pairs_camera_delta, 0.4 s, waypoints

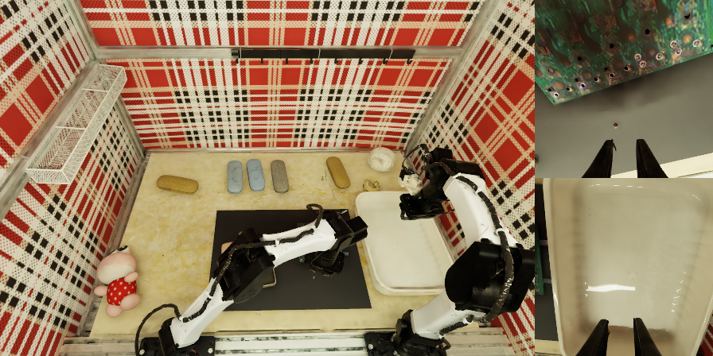R 420 113 848, -4 51 86, 99 -8 9, 19. L 161 281 864, -1 66 75, 93 28 -23, 21. Camera 895, 1 -64 -77

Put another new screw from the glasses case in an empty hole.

R: position x=+0 y=+0 z=+0 rotation rx=+0.1 ry=+0.0 rz=+0.0 grip=+1 | L: position x=-7 y=+14 z=+11 rotation rx=-2.6 ry=-1.3 rz=+1.8 grip=+1
